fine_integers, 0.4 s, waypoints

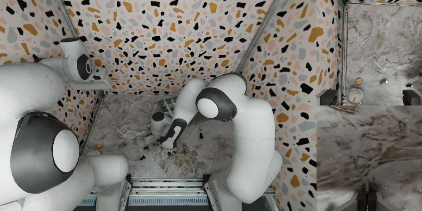R 295 58 11, 0 0 -100, 46 -89 0, 2. L 390 406 383, -1 0 -100, 3 -100 0, 78. Camera -131 68 894, 65 -1 -76, 0 -100 1
29514,5787,1089,30511,7366,-47,224,38951,40596,38258,31366,498,-81,7800

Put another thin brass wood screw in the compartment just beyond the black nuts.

30670,4756,5867,30319,8167,-12,0,38944,40593,38249,31366,479,-97,7800
